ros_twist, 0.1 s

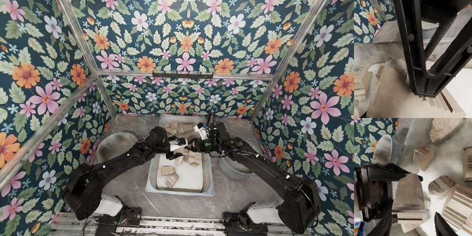R 278 -28 234, 24 76 -60, 35 -65 -67, 53. L 289 14 199, 30 -81 -50, -94 -18 -28, 63. Camera -118 34 865, 69 2 -72, 4 -100 1

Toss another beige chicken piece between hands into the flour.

right_twist: {linear: {x: 0.006, y: -0.090, z: 0.028}, angular: {x: -0.03, y: -0.30, z: 0.08}}
right_gripper: {position: 0.054}
left_twist: {linear: {x: 0.003, y: 0.001, z: -0.002}, angular: {x: 0.00, y: 0.00, z: 0.00}}
left_gripper: {position: 0.062}
